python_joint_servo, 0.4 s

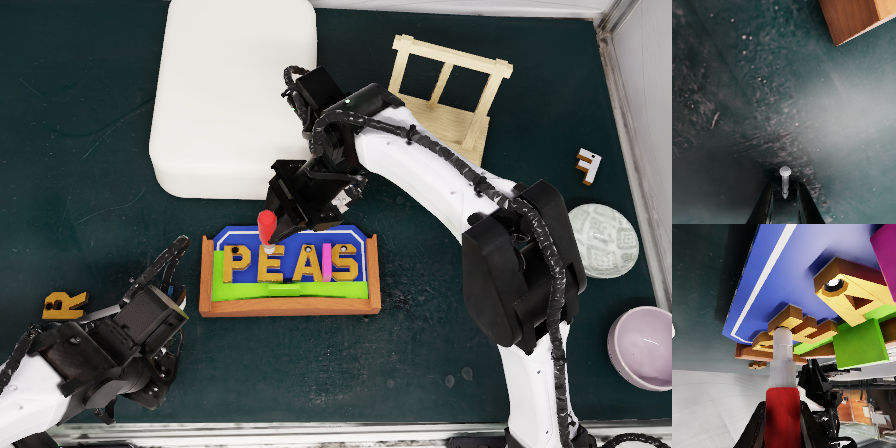R joints 34 126 102 -62 -42 96, 302 32 100, -33 58 -74, -87 -49 0, 23. L joints -43 65 24 -40 -4 -17, 133 195 15, 16 -7 -98, -43 -90 -1, 18. Camera -5 5 860, 38 -7 -92, -3 -100 7
right.servo_j([0.592, 2.198, 1.783, -1.087, -0.735, 1.676])
right.gripper.move(0.023)
left.servo_j([-0.755, 1.131, 0.417, -0.692, -0.062, -0.304])
left.gripper.move(0.018)

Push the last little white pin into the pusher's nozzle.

right.servo_j([0.590, 2.200, 1.751, -1.057, -0.725, 1.671])
right.gripper.move(0.000)
left.servo_j([-0.755, 1.132, 0.417, -0.692, -0.063, -0.304])
left.gripper.move(0.000)
